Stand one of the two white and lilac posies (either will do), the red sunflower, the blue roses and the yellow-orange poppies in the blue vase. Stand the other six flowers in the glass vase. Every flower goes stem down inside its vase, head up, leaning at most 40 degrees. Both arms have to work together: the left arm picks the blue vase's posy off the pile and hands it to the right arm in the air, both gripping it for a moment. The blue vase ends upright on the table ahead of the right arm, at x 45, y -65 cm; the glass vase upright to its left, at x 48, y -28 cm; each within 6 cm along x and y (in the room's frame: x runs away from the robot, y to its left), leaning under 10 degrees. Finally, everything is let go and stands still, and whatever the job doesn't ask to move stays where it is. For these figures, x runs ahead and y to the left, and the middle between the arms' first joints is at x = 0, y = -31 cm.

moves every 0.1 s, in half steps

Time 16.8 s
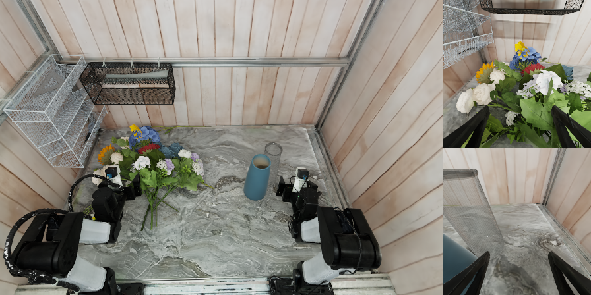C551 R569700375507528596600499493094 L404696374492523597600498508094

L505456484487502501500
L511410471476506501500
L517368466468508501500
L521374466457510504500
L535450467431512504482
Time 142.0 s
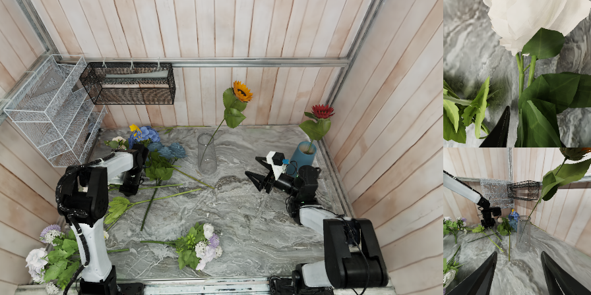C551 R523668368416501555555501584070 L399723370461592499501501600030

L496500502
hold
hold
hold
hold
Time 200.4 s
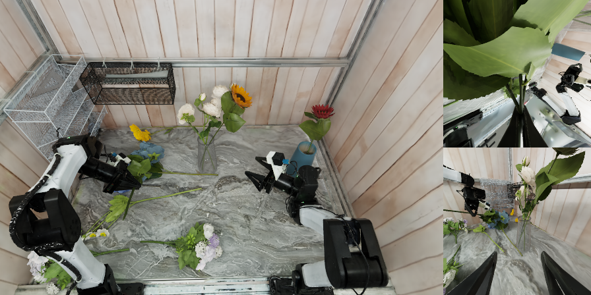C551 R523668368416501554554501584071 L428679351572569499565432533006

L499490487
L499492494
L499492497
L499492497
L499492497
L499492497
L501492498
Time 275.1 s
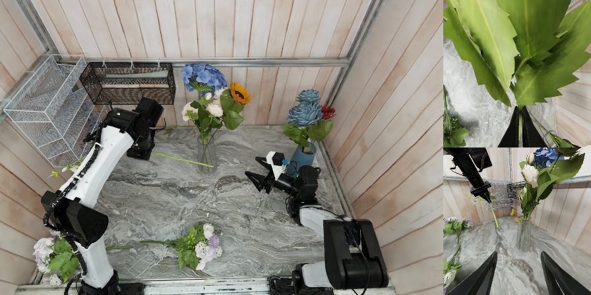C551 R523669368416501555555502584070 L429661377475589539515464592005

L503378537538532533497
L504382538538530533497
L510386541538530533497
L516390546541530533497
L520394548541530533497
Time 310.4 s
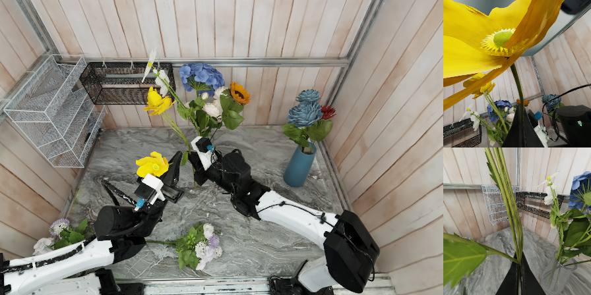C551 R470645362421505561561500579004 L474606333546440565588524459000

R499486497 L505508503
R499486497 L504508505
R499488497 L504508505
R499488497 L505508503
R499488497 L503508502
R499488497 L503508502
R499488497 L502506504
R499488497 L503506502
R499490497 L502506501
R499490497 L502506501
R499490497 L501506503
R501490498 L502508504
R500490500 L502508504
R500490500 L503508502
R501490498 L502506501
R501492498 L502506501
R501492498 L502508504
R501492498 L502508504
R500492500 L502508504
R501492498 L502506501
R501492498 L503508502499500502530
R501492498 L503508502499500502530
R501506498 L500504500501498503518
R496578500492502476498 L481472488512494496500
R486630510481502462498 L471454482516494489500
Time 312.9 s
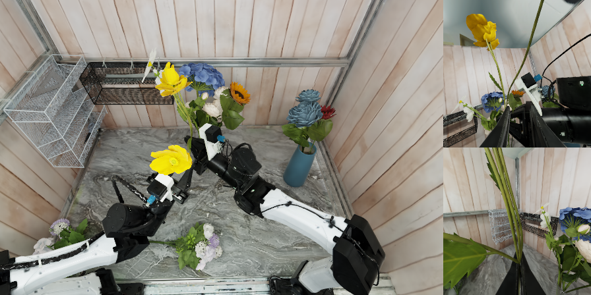C551 R472626361421484560560503580004 L478613336551449569586525455030

R483638513479502461498 L471454482516494489500
R484622511480502464498 L460478466514496490500
R489590507483502471498 L453508454507496493500
R498554503488502481498 L457536452
R502530501491502487498 L469562478488500504500
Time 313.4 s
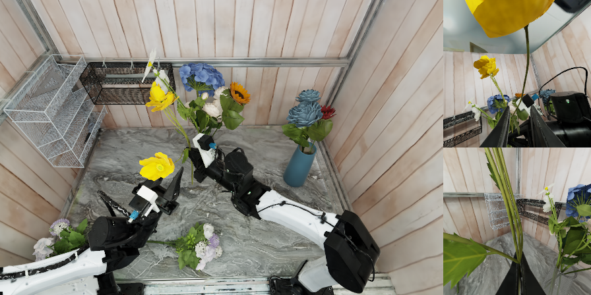C551 R470640362420499561561499580004 L471613328548443567587523457030

R503520502493502493498 L480578506477500507500
R502512501495502497498 L491580518472500511500
R502504501 L499594528465502514500
L499604535460502515500
L499602535461504513500
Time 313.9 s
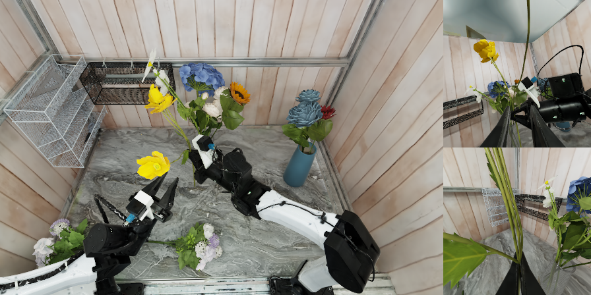C551 R471643362421503561561499579004 L467624329550453573586520454030

R501496498 L499606535458504514500
R501496498 L500610533458506514500
R501496498 L501606529461506513500
R501494498 L503610525459508512500
R501494498 L502610523458510514500
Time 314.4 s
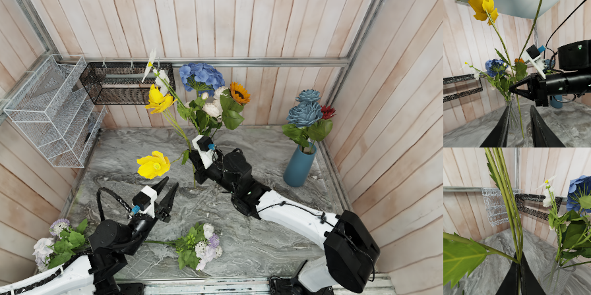C551 R471643362421503561562500579004 L464640335551473582586515451030

R501494498 L501602522462510512500
R500494500 L501604522460510511500
R500492500 L503602518460512511500
R500492500 L504598517460512511500
R500492500 L506576509470510507500
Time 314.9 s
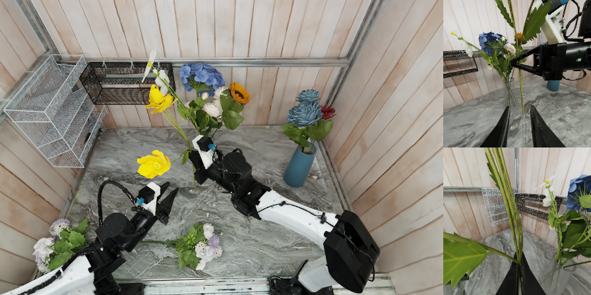C551 R471644362421503561562500579004 L462657340554496584584508447030

R500492500 L508570505472510506500
R500492500 L506562506475508506500
R500492500 L502560508478506505500
R499492497 L501554506481506504500
R498492499 L502548504483506504500
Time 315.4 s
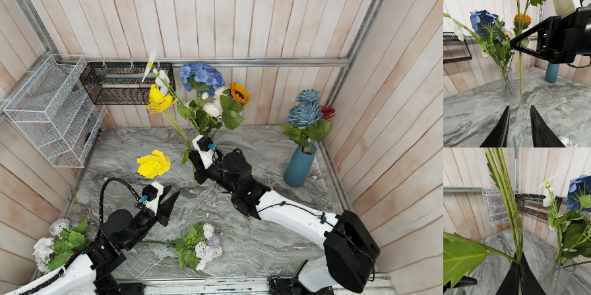C551 R471643362421503561562500579004 L462665342556507583583504444030

R500494500 L502542504483506504500
R500494500 L502536504486504503500
R500494500 L502534504486504503500
R500496500 L502534504486504503500
L501530503489504503500
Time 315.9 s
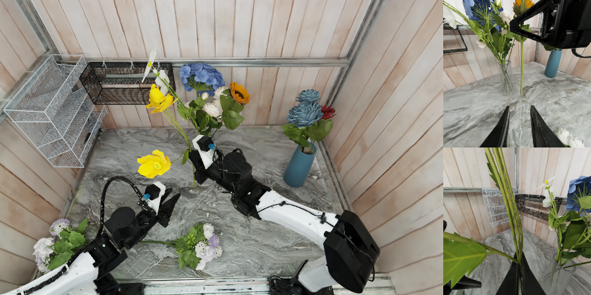C551 R471643362421502561562500579004 L461670343556513582582503443030

L502522501492504502500
L502518501493504500500
L502516501493502500500
L502516501
L503516499
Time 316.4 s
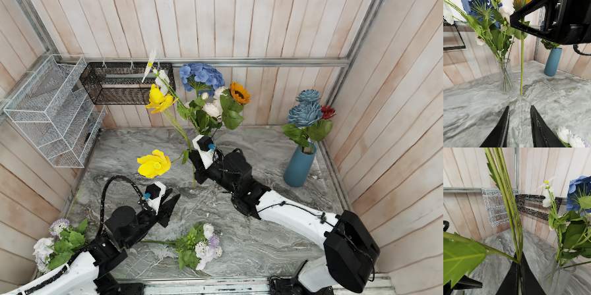C551 R471643362421502561562500579004 L461671343557515581582502442030

L502512501
L500508500
L500506500
hold
hold
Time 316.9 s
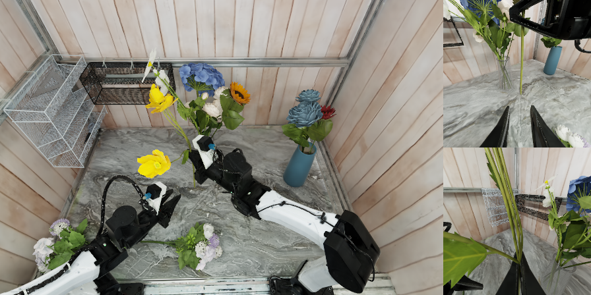C551 R471643362421502561562500579004 L461672343557516580581500442030

hold
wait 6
R527486498502506501498
R553472498504514500498
R576462496504520500498
R563490501500518496498
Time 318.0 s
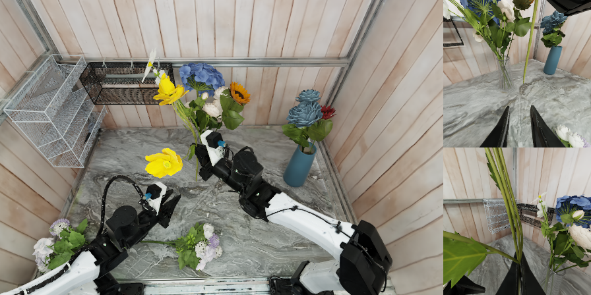C551 R478631360424492564564499577004 L461672343557516580581500442030

R563518509494522491498
R563540513488522485498
R575540516486526484498
R560536514490522486498
R561526512491522487498
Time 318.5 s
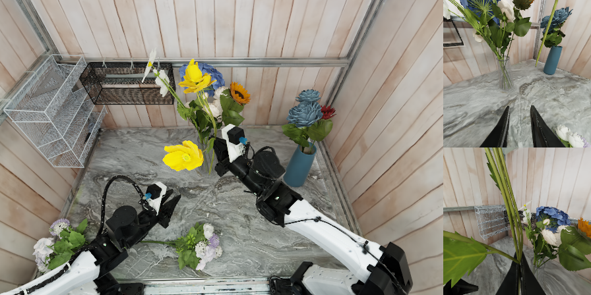C551 R490624360431489572572499569004 L461672343557516580581500442030

R563532513490522486498
R576532514488526485498
R558536513490522486498
R558536513490522486498
R560540517488522485498
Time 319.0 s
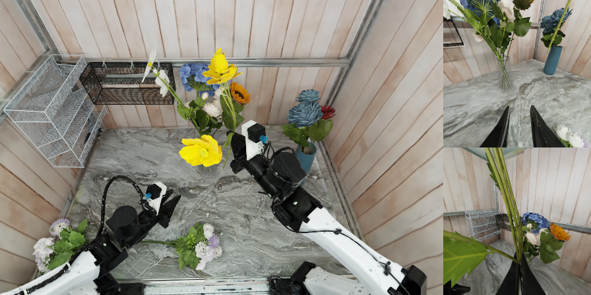C551 R503616359441485579580499560004 L461672343557516580581500442030

R575538519487526487498
R554542515487520487498
R555538513489520488498
R560542517486520489498
R577538520486526489498
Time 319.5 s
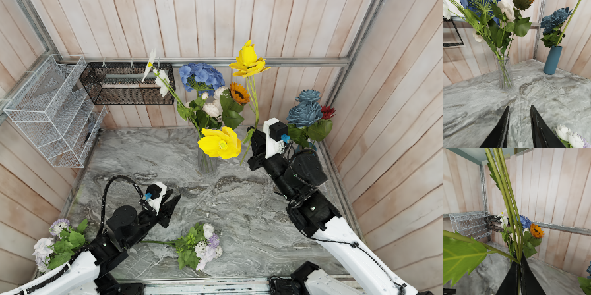C551 R518612359452483586587498548004 L461672343557516580581500442030

R553540517487518490498
R551538513487516490498
R558540517486518492498
R574538518486522492498
R579534514490520494498
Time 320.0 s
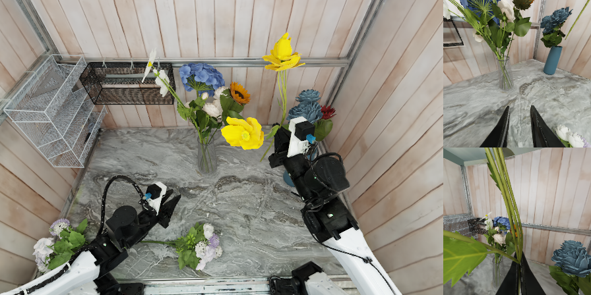C551 R534609359466481592594498534004 L461672343557516580581500442030

R577536513489518495498
R574540513487516494498
R540550518483508497498
R541554521482508498498
R552556523482510498498
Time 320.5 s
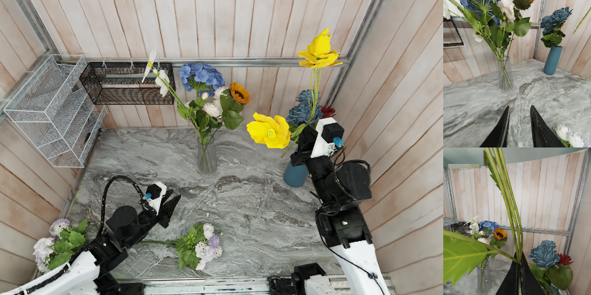C551 R549605357478476595598497522004 L461672343557516580581500442030

R573556522484514499498
R553556521483510501498
R548552521485506502498
R554550522485506505498
R576548522488512504498
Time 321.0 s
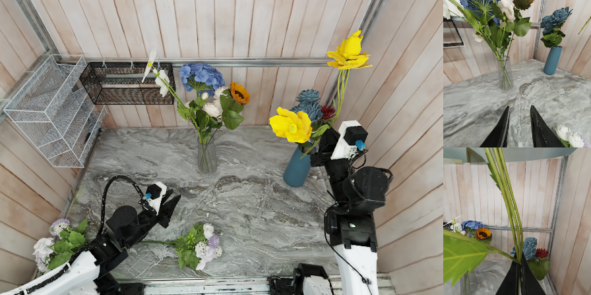C551 R564606356491476597600496509004 L461672343557516580581500442030

R554544520488508504498
R551538525491506506498
R561536531493510507498
R569538534493512507498
R557544564492516509498
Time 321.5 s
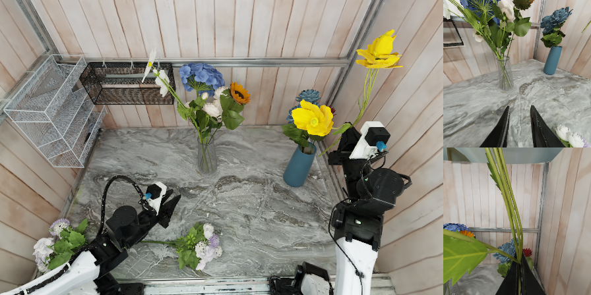C551 R577605357501473596600497498004 L461672343557516580581500442030

R538546583492514509498
R528544579492514509498
R525538573493516507498
R521528560495518504498
R511512547500516500498
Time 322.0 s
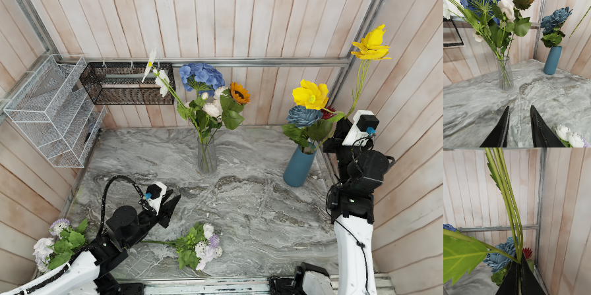C551 R579611371506477597600501494004 L461672343557516580581500442030

R513512543500516500498
R515512540500514500498
R514514535497512501498
R513514532497512501498
R510514530497510501498
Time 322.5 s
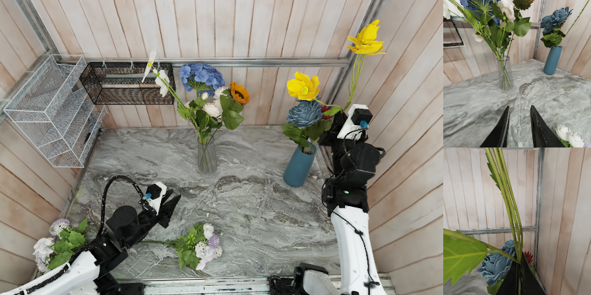C551 R579610375510475596599502490004 L461672343557516580581500442030

R509516531496510500498
R509520534496510500498
R511520528496508500498
R511520521494508501498
R511520516493506500498
